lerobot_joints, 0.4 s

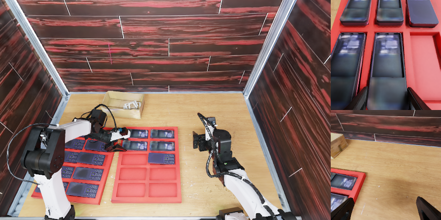R joints 9 62 29 9 -1 0, 347 -246 161, 89 16 -42, 17 -99 0, 88. L joints -8 114 70 -37 44 77, 355 133 39, 0 -71 -71, -100 0 0, 53. Camera -109 -79 879, 63 1 -77, 0 -100 -1
{"right_j1.pos": 9.5, "right_j2.pos": 62.3, "right_j3.pos": 28.7, "right_j4.pos": 8.6, "right_j5.pos": -1.0, "right_j6.pos": 0.1, "right_grip.pos": 99, "left_j1.pos": -8.2, "left_j2.pos": 114.0, "left_j3.pos": 70.4, "left_j4.pos": -37.3, "left_j5.pos": 44.3, "left_j6.pos": 77.5, "left_grip.pos": 60}

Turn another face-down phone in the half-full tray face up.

{"right_j1.pos": 9.5, "right_j2.pos": 62.3, "right_j3.pos": 28.7, "right_j4.pos": 8.6, "right_j5.pos": -1.0, "right_j6.pos": 0.1, "right_grip.pos": 100, "left_j1.pos": -8.4, "left_j2.pos": 104.6, "left_j3.pos": 67.4, "left_j4.pos": -35.5, "left_j5.pos": 44.3, "left_j6.pos": 74.3, "left_grip.pos": 14}
